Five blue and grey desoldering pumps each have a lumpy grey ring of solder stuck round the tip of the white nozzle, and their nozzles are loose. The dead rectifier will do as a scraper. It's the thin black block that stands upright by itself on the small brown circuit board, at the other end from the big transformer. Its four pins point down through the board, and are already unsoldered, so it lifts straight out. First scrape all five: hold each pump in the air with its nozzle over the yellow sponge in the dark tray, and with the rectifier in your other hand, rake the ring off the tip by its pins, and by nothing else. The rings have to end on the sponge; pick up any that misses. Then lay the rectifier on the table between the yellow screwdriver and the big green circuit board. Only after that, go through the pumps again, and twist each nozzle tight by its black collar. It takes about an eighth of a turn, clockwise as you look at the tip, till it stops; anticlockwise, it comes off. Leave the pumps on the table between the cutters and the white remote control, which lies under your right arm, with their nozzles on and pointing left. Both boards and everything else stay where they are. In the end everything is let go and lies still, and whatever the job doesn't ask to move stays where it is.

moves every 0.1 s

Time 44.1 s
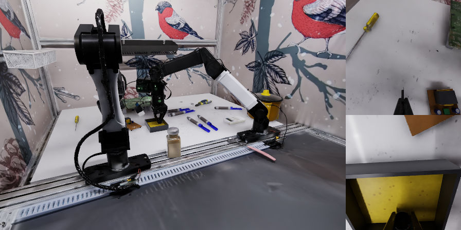C521 R482593459500600500468500595018 L423577449454564561575492565003

R499471500
R502469499
R503477498
R505488498
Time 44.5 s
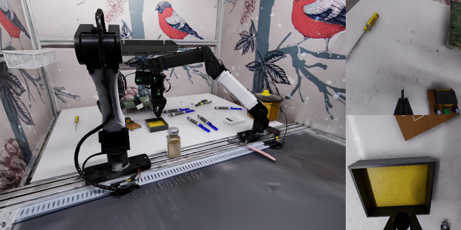C521 R481585459499600500468499595018 L423577449454564561575492565003

R505496498
R503497498
R501497499
R500497499
